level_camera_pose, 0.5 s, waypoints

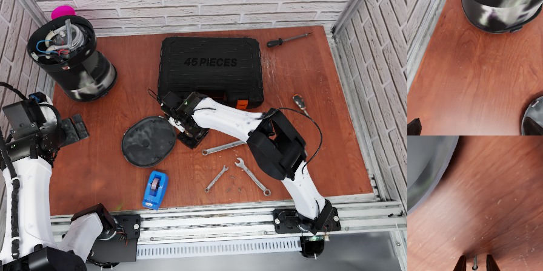R -23 840 298, 0 100 0, 62 0 78, 18. L -396 691 275, -20 83 52, 93 -1 37, 94. Camera 856, 1 94 35, 100 -1 0
R494710324500600500562500578018 L401673319480583552593499537094

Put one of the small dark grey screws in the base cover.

R494711324500600499561500579000
